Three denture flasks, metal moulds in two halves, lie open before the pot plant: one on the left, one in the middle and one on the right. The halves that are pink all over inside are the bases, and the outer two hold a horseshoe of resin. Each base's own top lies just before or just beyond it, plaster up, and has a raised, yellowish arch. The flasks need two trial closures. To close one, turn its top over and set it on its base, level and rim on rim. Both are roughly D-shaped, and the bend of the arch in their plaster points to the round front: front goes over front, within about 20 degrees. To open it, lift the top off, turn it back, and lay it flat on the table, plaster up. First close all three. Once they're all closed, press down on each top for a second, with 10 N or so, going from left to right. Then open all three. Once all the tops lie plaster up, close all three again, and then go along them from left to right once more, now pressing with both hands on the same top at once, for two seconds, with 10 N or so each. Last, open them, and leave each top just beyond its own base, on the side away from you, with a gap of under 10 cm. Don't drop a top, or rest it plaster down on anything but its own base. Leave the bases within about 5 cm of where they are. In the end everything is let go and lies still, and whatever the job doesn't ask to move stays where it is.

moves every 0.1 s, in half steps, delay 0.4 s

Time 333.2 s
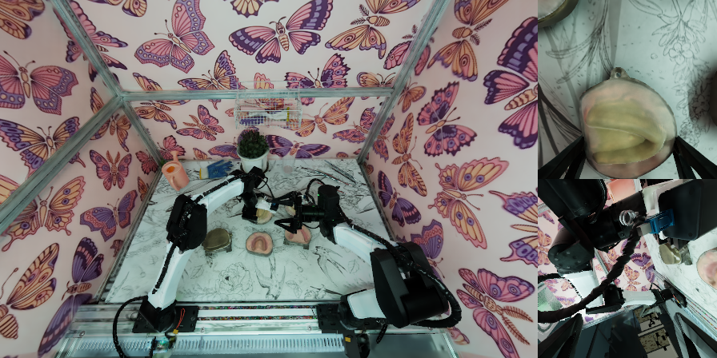C552 R505653333402515511509591460095 L488699355525597493475500403088

hold
hold
hold
L500498500502500500514
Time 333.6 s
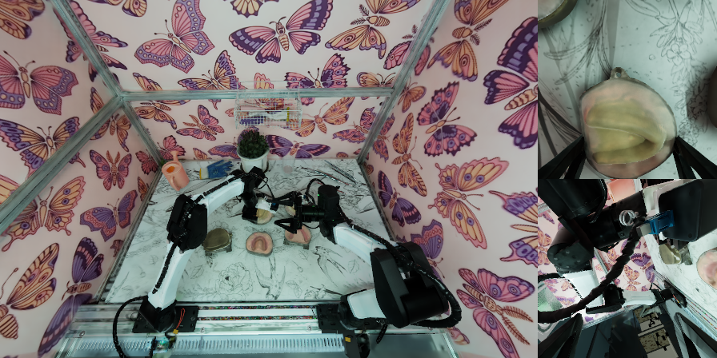C552 R505653333402515511509591460095 L488699355525596492475499403088

L500498500502500500509
L500494500502500500508
L497490503
L496474501
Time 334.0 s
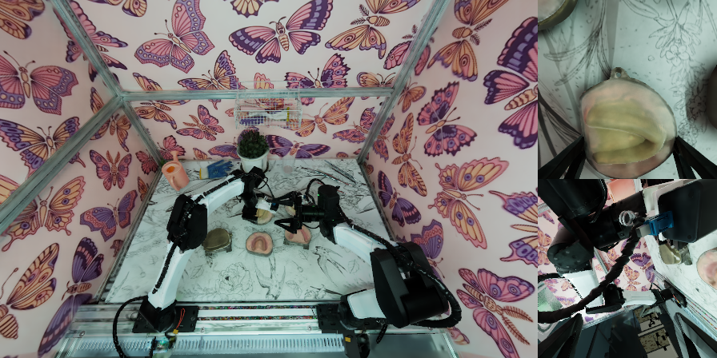C552 R505653333402515511509591460095 L489699355526596492475499403088

L494458501
L480434493501490504500
L465414484499482504500
L442414467499474504500
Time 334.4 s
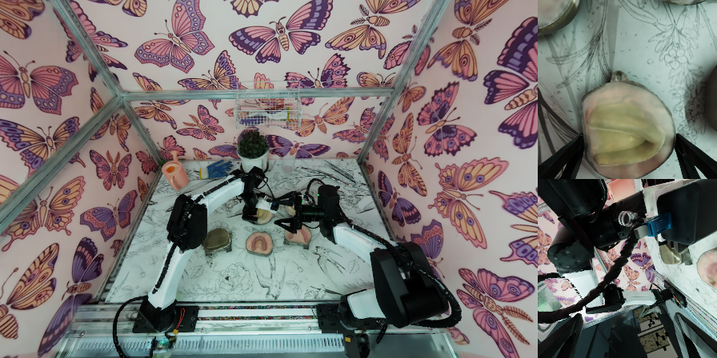C552 R505653333402514511509591460095 L489699355527596492475499403095

L428416458501468504500
L420436454501468504500
L418458461503466503500
L418476463503466505500
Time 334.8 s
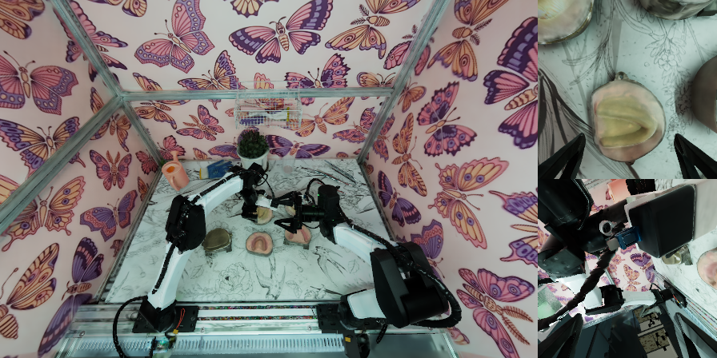C552 R505653333402514511509591460095 L489692354528596492477499403095

L421484464503466505500
L419484467505466505500
L416486468507466504500
L416490468508468506500
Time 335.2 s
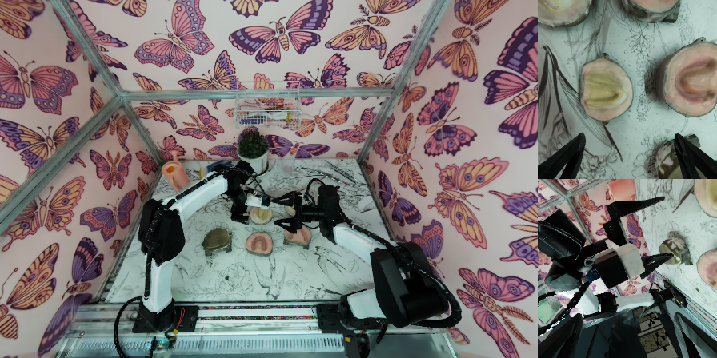C552 R505653333402514511509591460095 L479681346529596495489498401095

L415496466508468506500
L415504464508466508500
L415508464506468509500
L420516470506468509500
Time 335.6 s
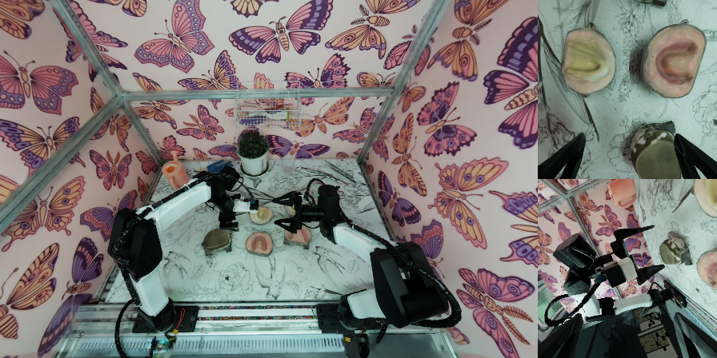C552 R505653333402514511509591460095 L468679338530595497503496400095

L433520480506472509500
L442526482506476509500
L449524486506478509500
L454520491506480509500
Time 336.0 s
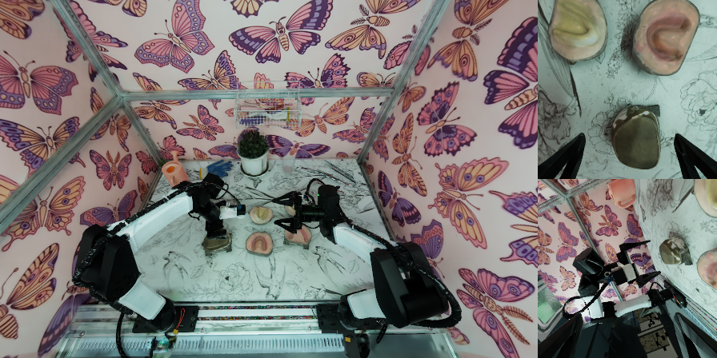C552 R505653333402514511509591460095 L458679330530595501516496401095

L462512497506484509500
L468514502506486509500
L469518500504486509500
L468524498504486509500
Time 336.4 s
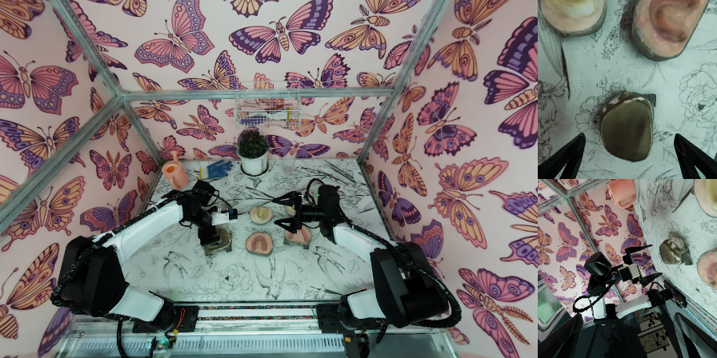C552 R505653333402514511509591460095 L452682326530595504525496403095

L468524498504486509500
L468522498504484509500
L471518501504486509500
L473514501504488509500
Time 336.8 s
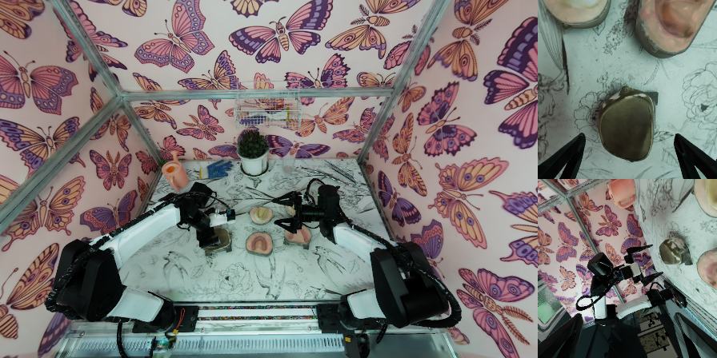C552 R505653333402514511509591460095 L450683325530595505528497404095

L476510502504490509500
L475508500504490509500
L475508500504492509500
L473508499504492509500
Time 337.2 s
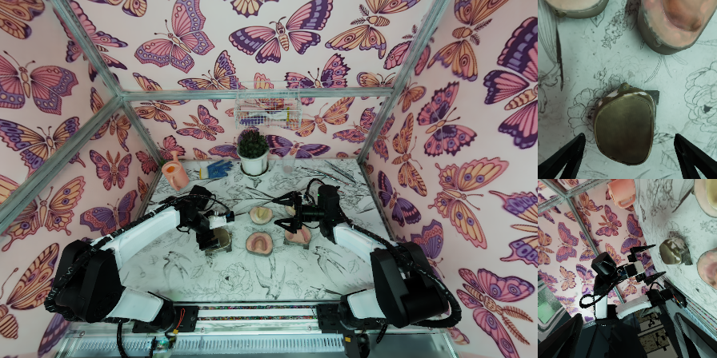C552 R505653333402514511509591460095 L449686325530595506531496405095

L475508498504492509500
L479506499504492509500
L486504501501496506500
L492502502
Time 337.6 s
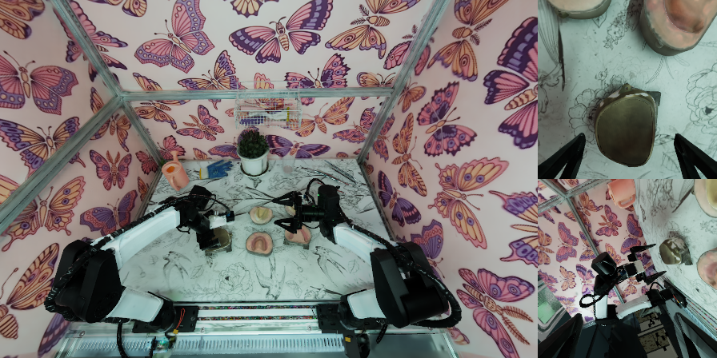C552 R505653333402514511509591460095 L449686325530595507532497405095

hold
hold
hold
hold
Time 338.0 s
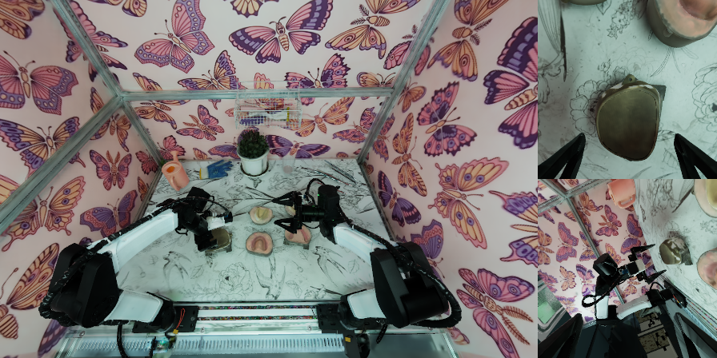C552 R505653333402514511509591460095 L446686325526596509535500406095

L502510501
L500518502500504500500
L500522502
L500526500
L500526502
L502528501
